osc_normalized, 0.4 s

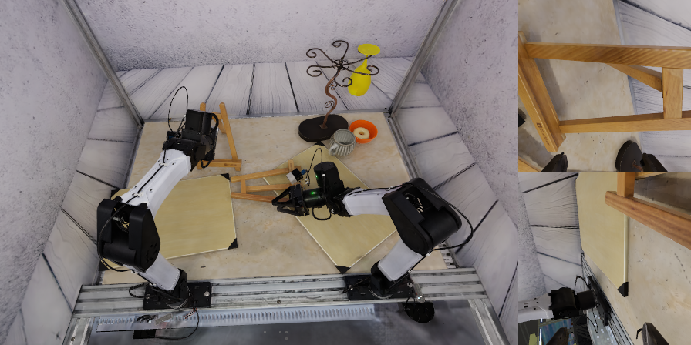R 245 -15 106, 0 94 -34, -2 -34 -94, 52. L 445 204 211, 74 -4 -68, 65 -23 72, 51. Camera -149 44 891, 56 0 -83, -4 -100 -2

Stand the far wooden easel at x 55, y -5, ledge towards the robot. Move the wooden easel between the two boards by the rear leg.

[0.000, 0.000, 0.000, 0.000, 0.000, 0.000, -0.12, 0.124, -0.003, -0.005, -0.100, -0.112, 0.046, -0.05]
